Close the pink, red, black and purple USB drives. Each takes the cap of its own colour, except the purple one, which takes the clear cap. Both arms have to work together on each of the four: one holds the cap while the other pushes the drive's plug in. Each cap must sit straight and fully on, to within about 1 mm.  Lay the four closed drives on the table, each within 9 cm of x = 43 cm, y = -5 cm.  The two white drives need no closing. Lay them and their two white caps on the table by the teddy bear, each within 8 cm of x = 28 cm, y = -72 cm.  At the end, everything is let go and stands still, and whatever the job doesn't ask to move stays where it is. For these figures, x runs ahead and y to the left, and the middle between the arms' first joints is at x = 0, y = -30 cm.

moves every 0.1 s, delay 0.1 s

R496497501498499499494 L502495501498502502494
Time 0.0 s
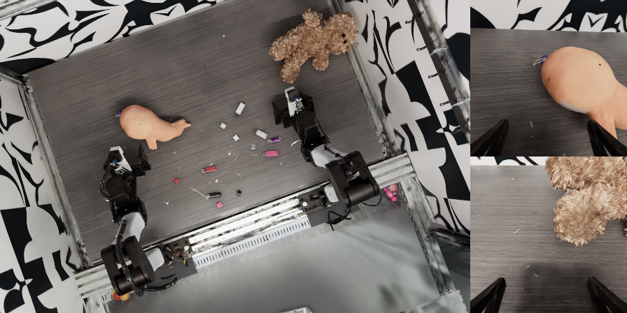C588 R543837312464552577591502541090 L409830263485547587598495520090

R492493501496497497494 L503490502495505504494
R483493500491494493488 L508488501490512509488
R474492499488490490488 L513484502486520513488
R469498491483486486488 L520489496482526515488
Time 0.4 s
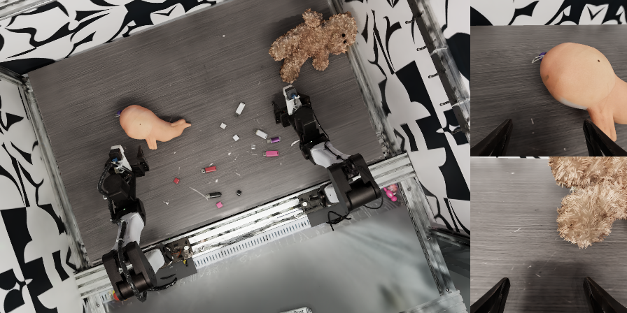C588 R541836313463557574590501544078 L409828263487552584599499516078

R472509481478485482488 L527498489479530515488
R476514470475483479488 L532503480478534513488
R479516463473482478488 L536503475478536512488
R484516456472481476488 L538497470480538510488
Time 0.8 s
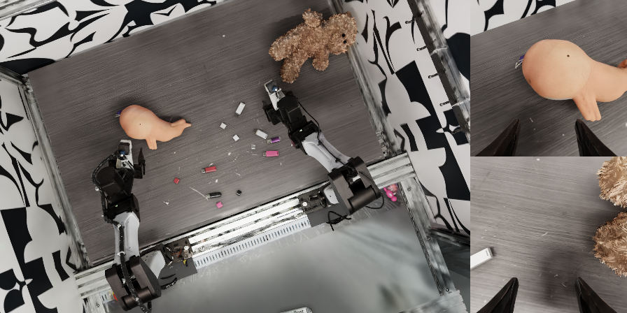C588 R529833312462572558582497557060 L414825262499566576598514489060

R488515450471481475488 L540491467483540509488
R493510445471480474489 L542486462485541507488
R496506442472479474493 L544483458487542505488
R502503440472479474500 L546478454489543502489
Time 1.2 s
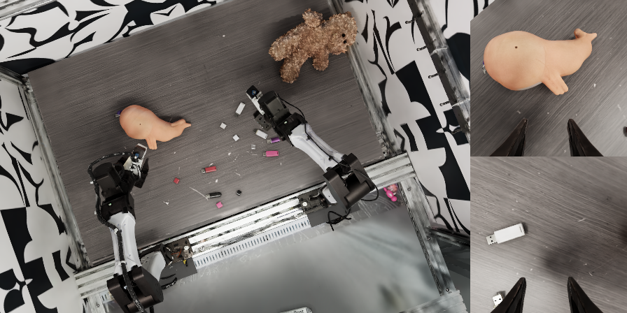C588 R522834301472590534569495572043 L422822255515578561587519454042

R506500438472479474500 L548473450490544499494
R511503444475482476500 L549467447493544496500
R513506450478484479500 L551463444495544493500
R514506463484490485500 L547464447497538491500
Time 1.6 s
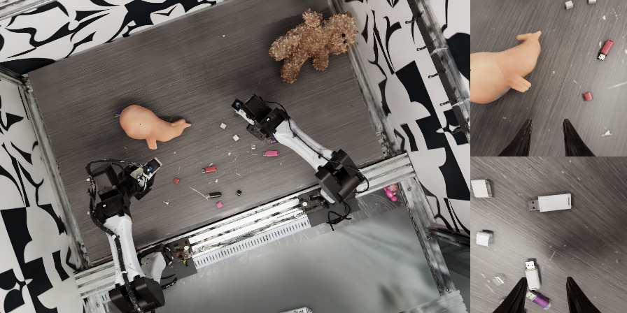C588 R520834288488599511553497585042 L431815244533584544562516423035

R512503476489494490500 L542465451498533490500
R508499485493497495500 L532475464498522491500
R504497490495498497500 L523482476499514493500
R502498492496498498500 L517488485499508494500
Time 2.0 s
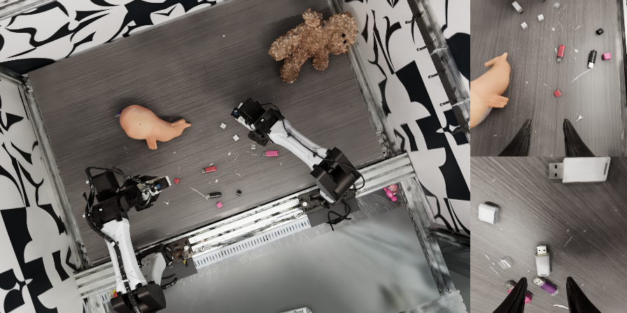C588 R522835283497600502548500588042 L439808235546583531539513409035

R501497493496498498500 L513489491500505494500
R500498493496498498500 L511488494501503495500
R500498493496498498500 L510488495501503495500
R501498493496498498500 L510489495501502495500
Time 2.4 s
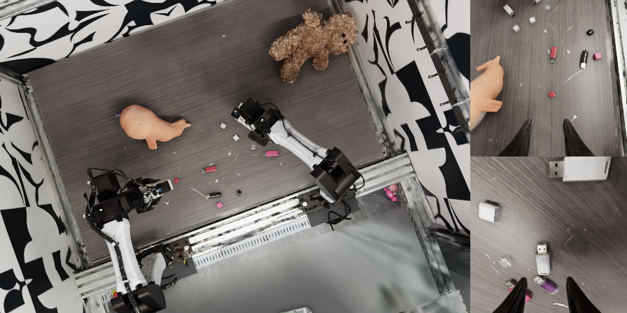C588 R523835283497600502548500588042 L441808233548583529535511407035

R501498492496498498500 L510489495501502495500
R501498493497498499500 L509488496501502495500
R501498493497498499500 L509489496501502495500
R501498493497498499500 L509489496501502495500
R501498493497498499500 L509489496501502495500
R501498493497498499500 L509489496501502495500
R501498493497498499500 L509489496501502495500
R501498494497498499500 L509489496501502495500
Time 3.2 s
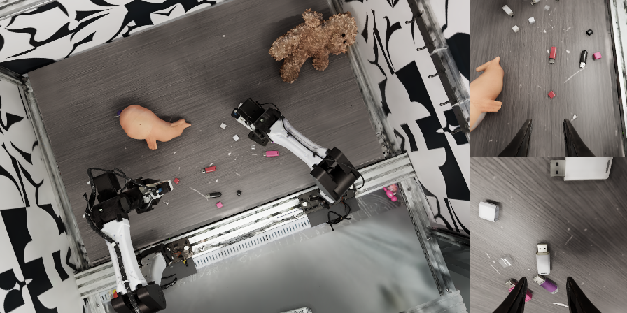C588 R523835283498600501547500588042 L441808233548583528535512407035

R500498495 L509489496501501495500
R499499497 L508490497500501496500
R499499498 L507491497500501496500
R499499499 L507491497500501496500
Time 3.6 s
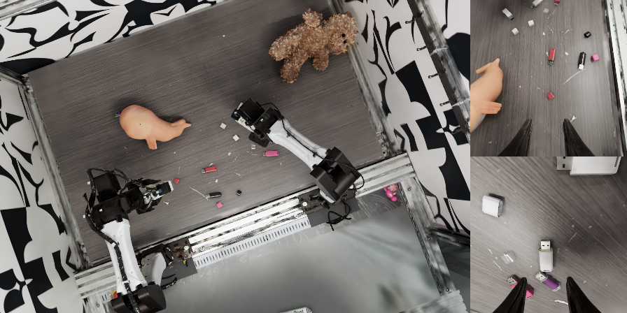C588 R523835281498600499546501589042 L442807232550582528534511407034

L506492497500501497500
L506493498500501497500
L506493498501501497500
L506493498501501497500
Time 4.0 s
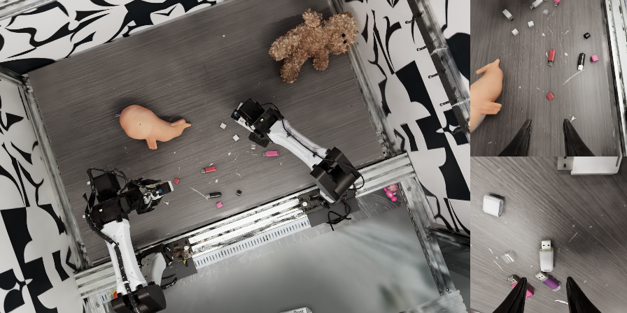C588 R523835281498600499546502589042 L442806232550582528534511407034

L506493498501501497500
L506493498501501497500
L506493498501501497500
L505494498
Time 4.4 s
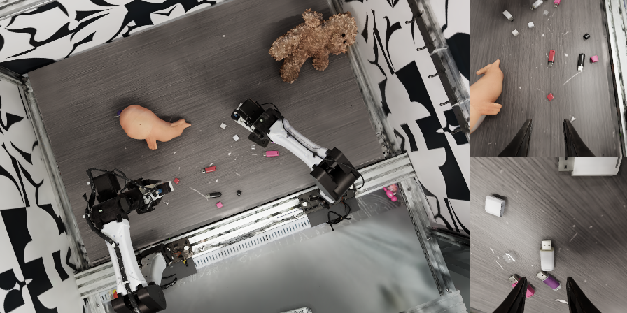C588 R523835281498600499546502589042 L442806232551582528534511407034

L504496498
L502498499
hold
hold
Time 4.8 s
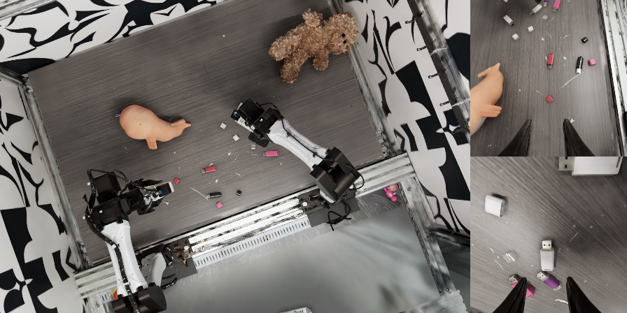C588 R523835281498600499546502589042 L443805232552580529534511407034

hold
R499505500 L501506500493497502507
R499511500 L502513500487494503507
R499516501500499500500 L501524502479488508500
R500519501 L497535503472481512500
R501521499 L494541505471476517500
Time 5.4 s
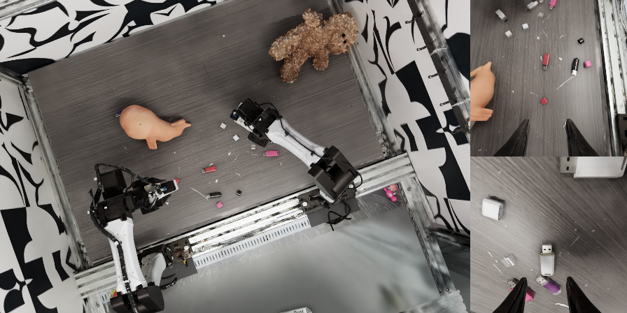C588 R522837282499600498546502589042 L446807232550584521536502407041

R502521499 L491542507472472521500
R501519500 L490542509475469525500
R501518500 L489544510478467527500
R501515500 L488545511483465530500
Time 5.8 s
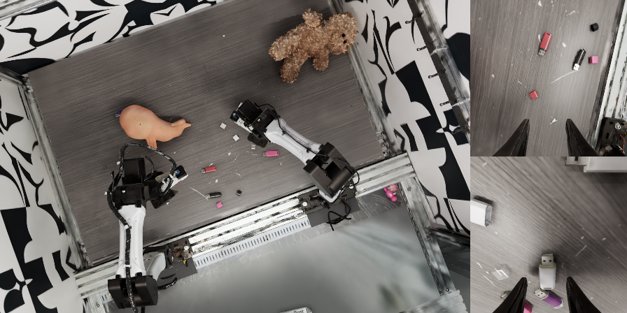C588 R522842281499600498545502589042 L449817233534594504553484417041

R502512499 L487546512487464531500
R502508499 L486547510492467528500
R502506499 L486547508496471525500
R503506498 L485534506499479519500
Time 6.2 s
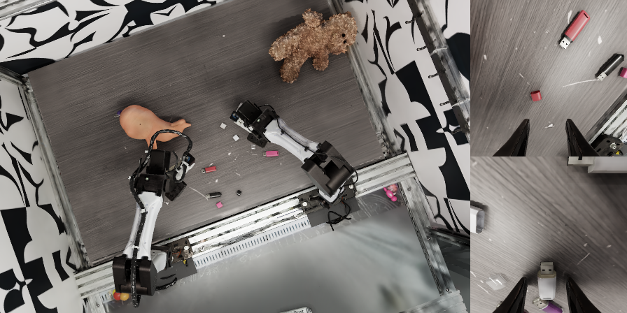C588 R522844282498600499545502589042 L451829235511599495576488436041

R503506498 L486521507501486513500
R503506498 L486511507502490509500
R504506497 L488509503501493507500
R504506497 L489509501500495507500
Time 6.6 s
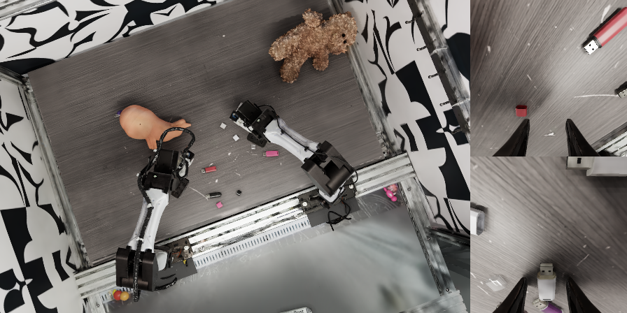C588 R522844282498600499545502589042 L450834236503600496583495445041

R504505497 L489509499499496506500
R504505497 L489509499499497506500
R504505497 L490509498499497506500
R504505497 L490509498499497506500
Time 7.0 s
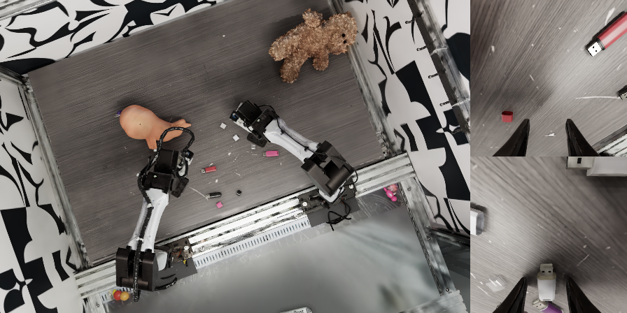C588 R522844282498600499545502589042 L450834237503600497584496446041

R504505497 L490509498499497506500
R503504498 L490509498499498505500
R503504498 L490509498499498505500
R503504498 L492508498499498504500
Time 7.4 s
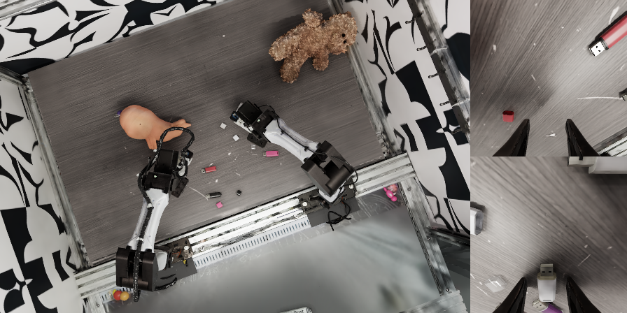C588 R522844282498600499545502589042 L449834237502600497585497447041

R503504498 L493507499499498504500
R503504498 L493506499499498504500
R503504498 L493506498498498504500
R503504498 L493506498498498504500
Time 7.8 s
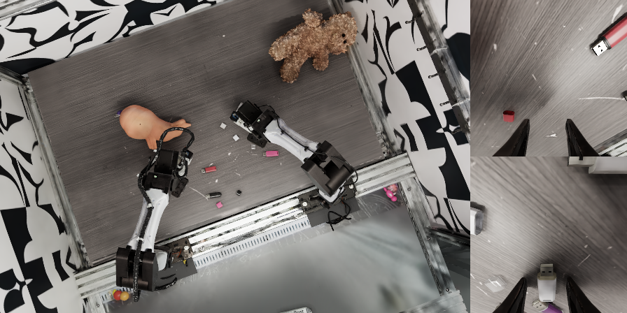C588 R522844282498600499545502589042 L449834237501600497585498447041

R503504498 L493506498498498503500
R503504498 L493506498499498503500
R503504498 L494506498499498503500
R503504498 L494506498499499503500
R503504498 L494506498498499503500
R503504498 L494506498498498503500
R503504498 L494506498499499503500
R503504498 L494506498499499503500
R503504498500500499494 L494506498498499503500
R503504498500500499494 L494506498498499503500
R503504498500500499488 L494506498498499503500
R503504498500500499488 L494506498499499503500
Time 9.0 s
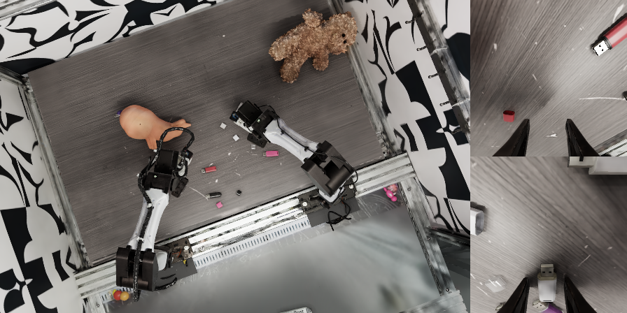C588 R522844282498600499545502589035 L449834237501600497585498447041

R503504498500500499488 L494506498499499503500
R503504498500500499488 L495505498499499503500
R504504498499500499488 L495505499499499503500
R504503498499500499490 L495505499499499503500
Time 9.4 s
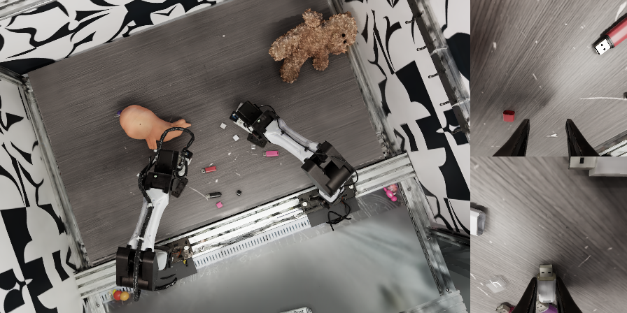C588 R522844282497600499545502589018 L449835236500600497585498447041

R504503498499500499491 L495505499499499503500
R504503498499500499494 L496504499
R504503498499500498494 L496504499
R504492498499500498504 L487504501499502502500
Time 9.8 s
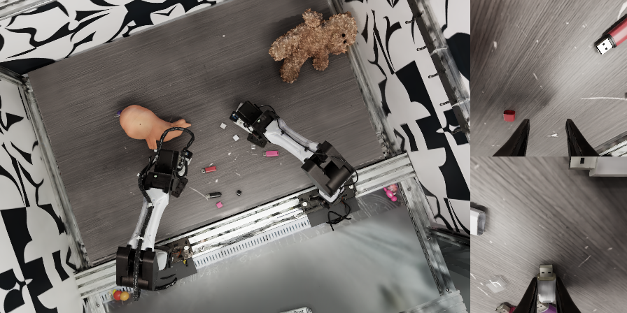C588 R522844282497600499545502589017 L448835236500600497585499447041

R504481498 L478504503499505502500
R513472495499502499500 L465504505499510502500
R518465494501503500500 L457503507500514502500
R535460499502511501500 L460502506500517502500
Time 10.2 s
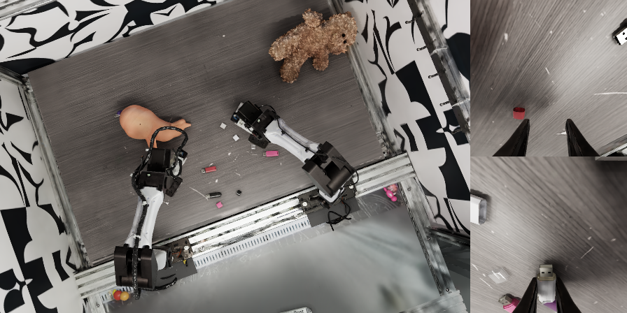C588 R523842280500600497545503589018 L442835237499600496583498445041

R550461503501518501500 L465500506501517502500
R565471509499527499500 L479499506501514502500
R568479512498531498500 L488499506501510502500
R566487512498533498500 L494499505501507502500
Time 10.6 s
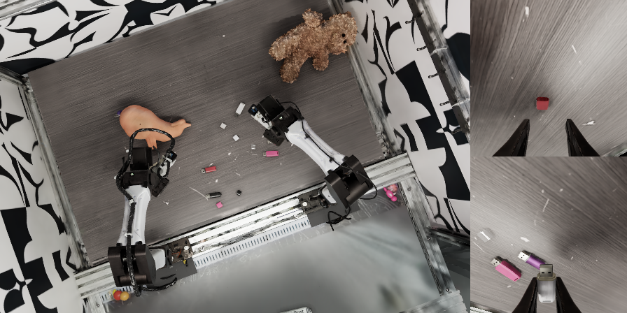C588 R538831283497600500560502580018 L432836237499600496577498436041

R565491513499535499500 L495500505501504501500
R564495513500536500500 L496500505
R563497514501537500500 L496500505
R561502516501536500500 L496499505
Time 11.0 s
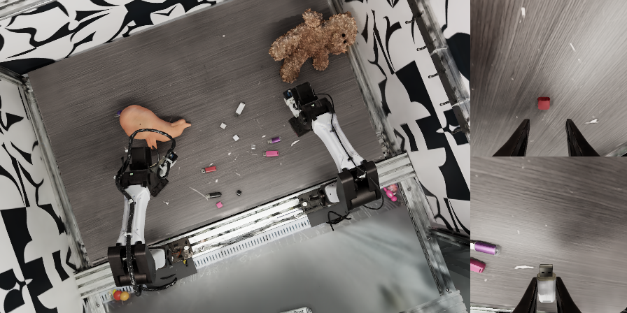C588 R559830289498600499585502552018 L432836237499600496574498433041

R560506518501536500500 L496499505
R556514522502533500500 L497500504
R552523526501530500500 L497499504
R537526530502521500500 L496500504
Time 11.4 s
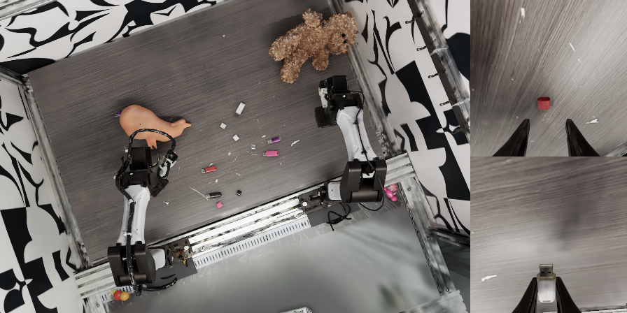C588 R579834294498600498599502517018 L432836237499600496574498432041

R525524533504514500500 L496500504
R513514530506508500500 L497500504
R507507524507505499500 L497499504
R504501517506503499500 L497500504
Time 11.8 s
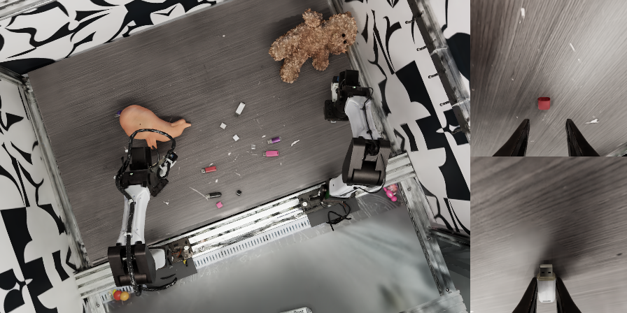C588 R586843300498600495600502504018 L432836237499600496573498432041

R504500512505503499500 L496500504
R504499508504503500500 L496500504
R504499506503503500500 L497500504
R504499504502503500500 L497499504
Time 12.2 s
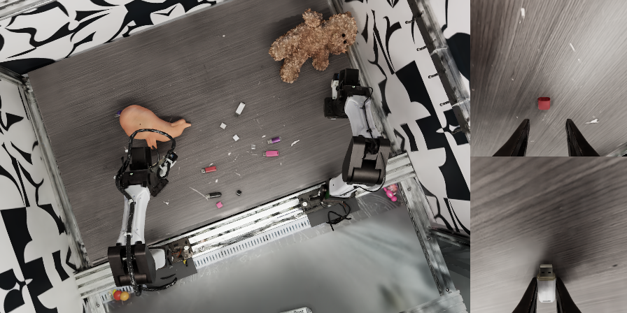C588 R586844302498600499600502503018 L432836237499600496573498432041

R503499503 L496500504
R503499502 L496500504
R503499502 L496500504
R503499501 L496499504
R503498502 L497500504
R503499501 L497499504
R503499501 L497499504
R503499501 L497499504
R503499501 L497500504
R503499501 L497500503
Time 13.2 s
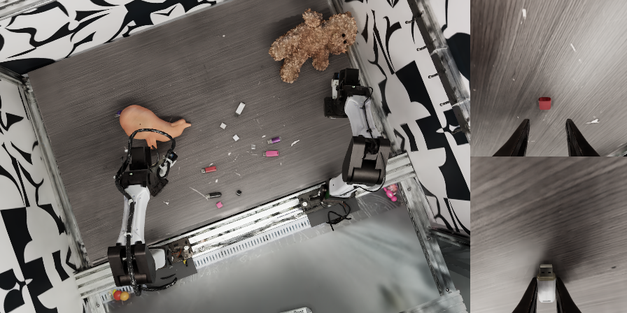C588 R586844303498600500600502503018 L432836237499600496573498432041

R503499501 L497500502
R502499501 L497500502
R501499501 L497500502
L498499502
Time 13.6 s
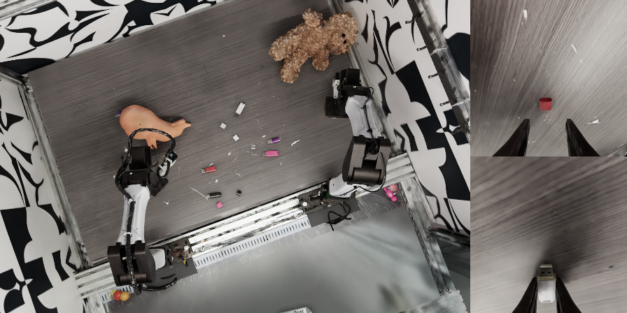C588 R587844303498600500600502501018 L432836238499600496573498432041

L498499502
L498500502
L498500502
L497500502
L498500502
L498500502
L498500502
L498500502
R500499501500500500514 L498500502
R500499501500500500511 L498499501
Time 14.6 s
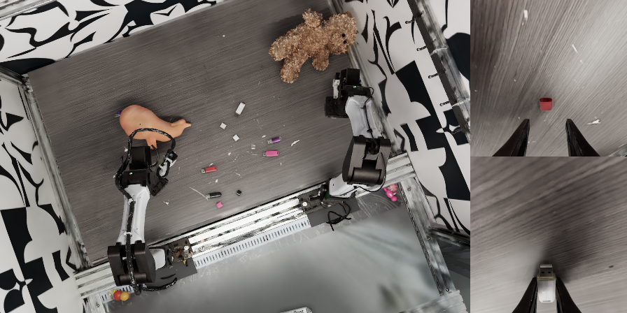C588 R587844303498600500600502501019 L432836238499600496573499432041

R500499501500500500507 L498499501
hold
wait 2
R500488501 L500507501
R500477501 L500515501
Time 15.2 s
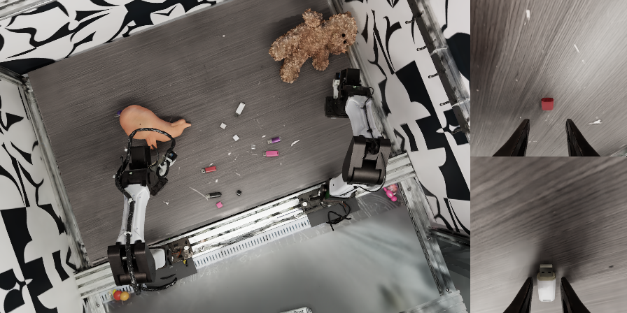C588 R587844303498600500600502501029 L431836238498600497573499432041

R496467497502499501506 L501519500
R491461492504498502506 L501522497
R473460497511494507500 L501520495
R457461506517491512500 L501518496
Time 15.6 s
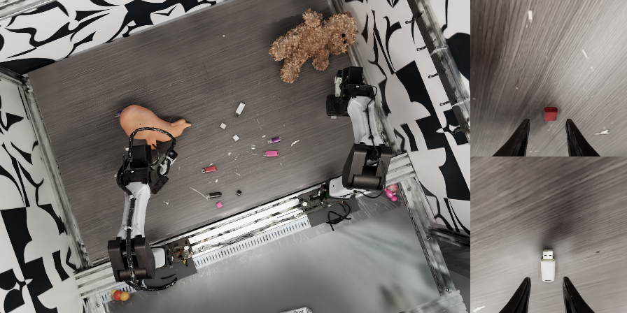C588 R586835303497600504600503501034 L431840239498600497573500432041

R442468515521487516500 L501515496
R435475519522485519500 L501512495
R433479522523484520500 L501509494
R433478525524483521500 L501507493
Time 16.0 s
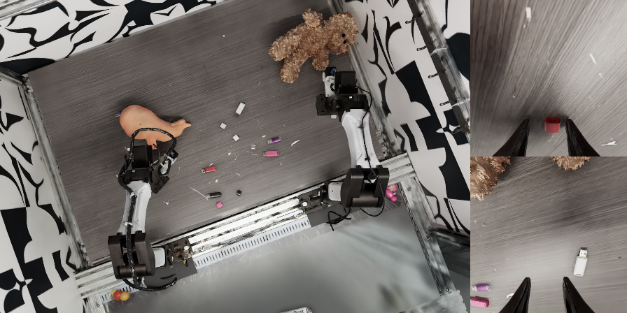C588 R571825306481596521598516515034 L431843240498600498573501432041

R431473523525482522500 L501506493
R430468522526481523500 L502506492
R430464516526479523500 L501505493
R429461512526478524500 L501504494
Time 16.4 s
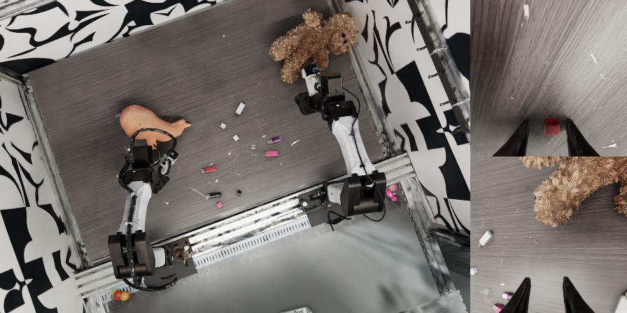C588 R551820311458584534588530536034 L431844240498600498573501432041

R430458504525477524500 L501504494
R431455498525476524500 L501504494
R433452491525475524500 L501504494
R434450485525474525500 L501504494
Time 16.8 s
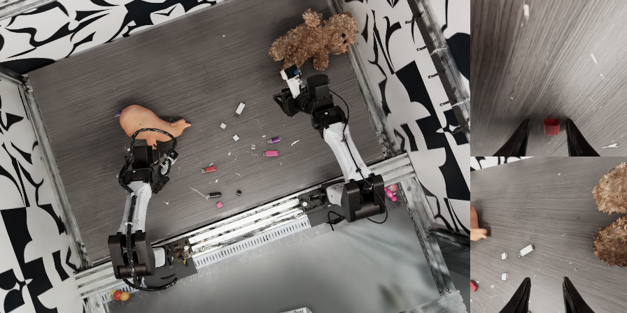C588 R532812310434566536570538560034 L431844240498600498573501432041

R438449477524473525500 L501504494
R441447470524472525500 L501504494
R447447462524471524500 L501504494
R450446457525470524500 L501504495
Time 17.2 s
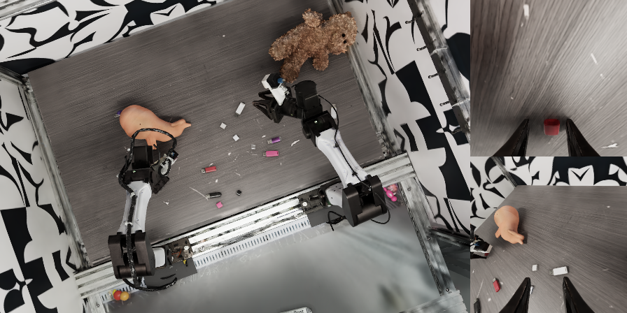C588 R514802303414543526544539581034 L431844240498600498573501432041

R457448450524469524500 L501504495
R462450445524469524500 L501504494
R471456446522472521500 L501504494
R479460450520475519500 L501504494
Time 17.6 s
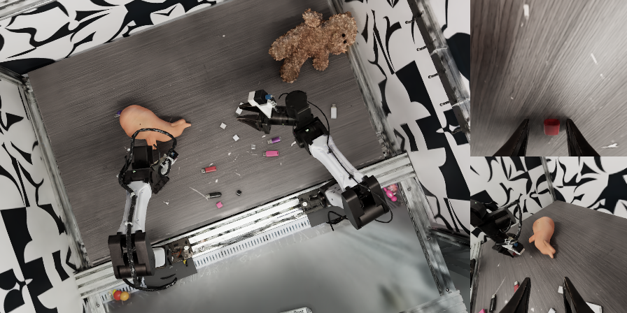C588 R501791290402522504511530595034 L431844240498600498573501432041

R488469466515483514500 L501504494
R495478480511490510500 L501504495
R498485488508495506500 L501504494
R499490491506497504500 L501504494
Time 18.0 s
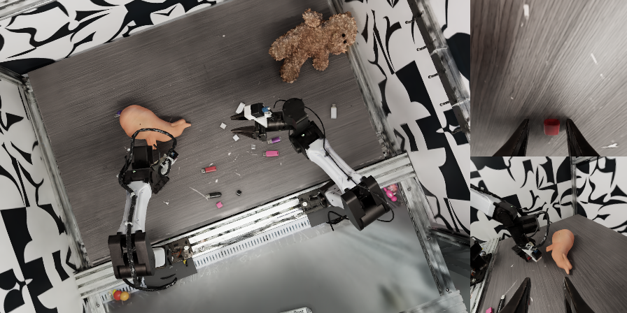C588 R497784281401511490493520598034 L431844240498600498573501432041

R499492492505498503500 L501504495
R499493492504498503500 L501504494
R499493492504498503500 L501504494
R499493492504498503500 L501504495
R499493493505498503500 L501504494
R499493493505498503500 L501504494
R499494494504498503500 L501504494
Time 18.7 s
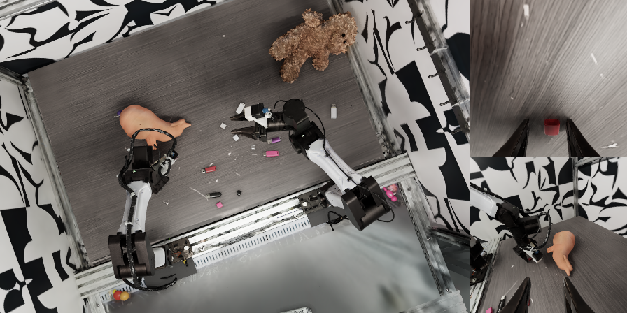C588 R497784281401510489491518598034 L431844240498600498573501432041

R500495495503499502500 L501504495
R500496495503499502500 L501504494
R500497495502499502500 L501504494
R499497495 L501504494
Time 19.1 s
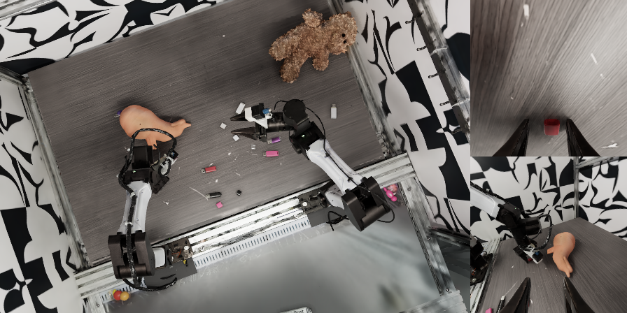C588 R497783280401509489491517598034 L431844240498600498573501432041

R499497496502499502500 L501504495
R499497496503499502500 L501504494
R499497496 L501504494
R499498496 L501504494
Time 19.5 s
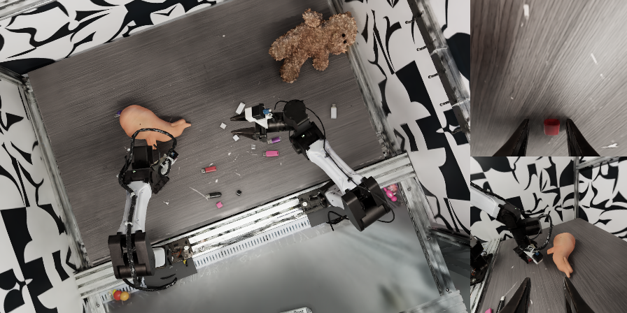C588 R497783280401508489491517598034 L431844240498600498573501432041

R499498496 L501504495
R499498496 L501504494
R499498496 L501504494
R499498496 L501504494
R499498496 L501504494
R500498496 L501504494
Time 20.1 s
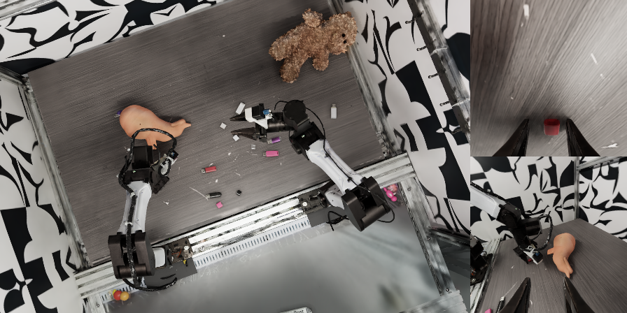C588 R497783280401508489490516598034 L431844240498600498573501432041

R500498497 L501504495
R500498499 L501504494
L501504494
L501504494
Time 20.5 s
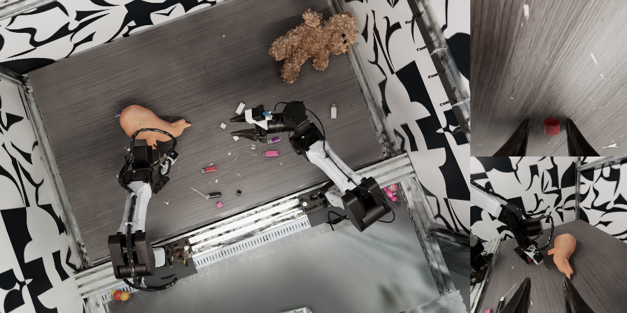C588 R497782279401507488490515598034 L431844240498600498573501432041

L501504494
L501504494498500500494
L501504494498500500494
L501504495498500500488
L500504495498500501488
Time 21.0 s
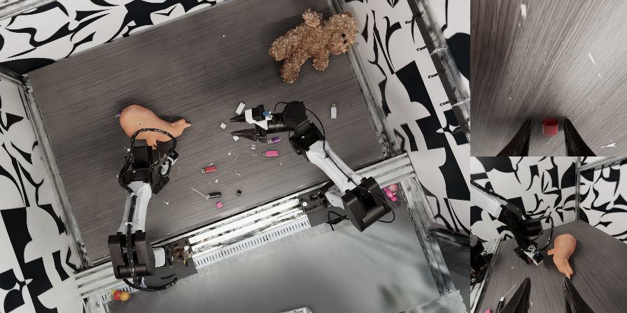C588 R497782279401507488490515598034 L431844239498600498573500432034

L500504495498500501488
L500504496498500501488
L500504496498500500488
L500504496499500500490
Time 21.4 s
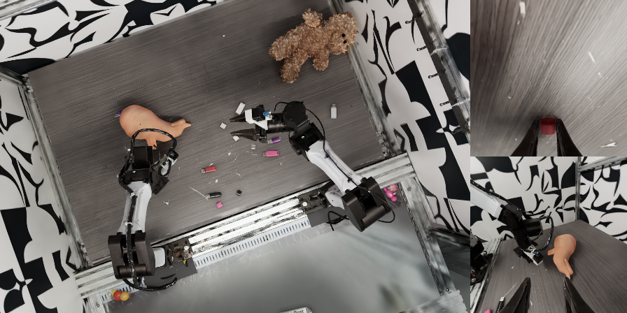C588 R497782279401507488490515598034 L431844239498600498573500432018

L501504497499500500491
L501504496499500500494
L501504496498500500494
L501493496498500500504
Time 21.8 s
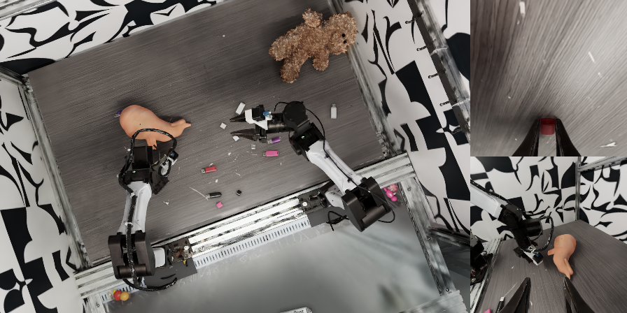C588 R497782279401507488490515598034 L431844239498600497573500432016

L501482496
L506473497499499500500
L512466500500498501500
L525466502502495501500
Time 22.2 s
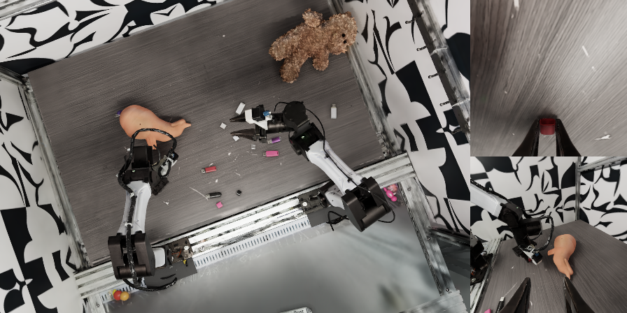C588 R497782279401507488490515598034 L432842238498600495573498432017

L538471500502493500500
L536479497501491500500
L536485494500489500500
L538488494501487500500
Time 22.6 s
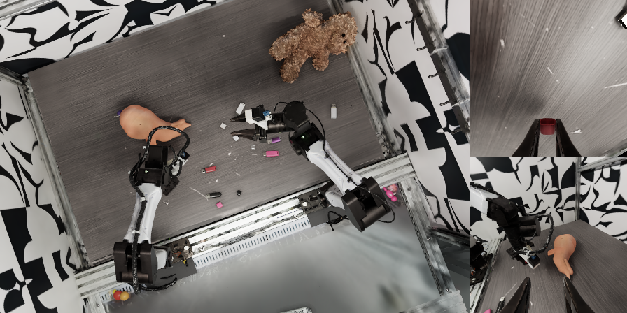C588 R497782279401507488490515598034 L442836238497600495574498433017

L535489496502488500500
L535494495503488500500
L530498495503487499500
L528501494503488499500
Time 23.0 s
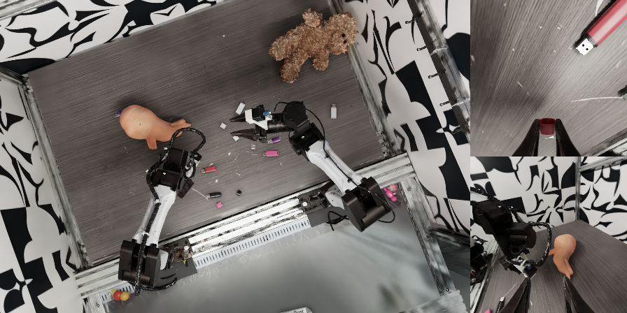C588 R497782279401507488490515598034 L453836236497600494579499439017

L523502495503490499500
L517505496503492499500
L512506498503493499500
L509508499502494499500
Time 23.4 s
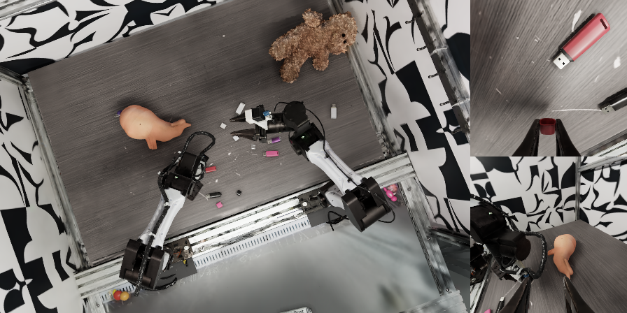C588 R497782279401507488490515598034 L460838233497600495583500444017

L509507500502495499500
L508507500502496499500
L507505499
L505506499
